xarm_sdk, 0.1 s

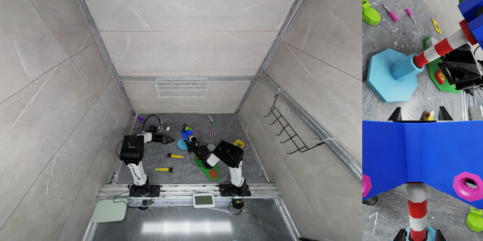R 339 9 114, 80 59 -6, 59 -80 1, 32. L 346 131 109, 8 -94 -32, -63 -30 72, 37. Camera -122 65 910, 65 -1 -76, -1 -100 0
right.set_servo_cartesian([339.1, 8.8, 113.7, 171.1, -86.7, 45.3])
right.set_gripper_position(286)
left.set_servo_cartesian([345.8, 131.2, 109.4, 114.0, -38.2, -10.5])
left.set_gripper_position(334)

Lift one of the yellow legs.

right.set_servo_cartesian([327.9, -25.3, 135.4, 167.2, -85.1, 47.5])
right.set_gripper_position(297)
left.set_servo_cartesian([317.9, 133.3, 102.4, 129.1, -44.1, -25.5])
left.set_gripper_position(327)
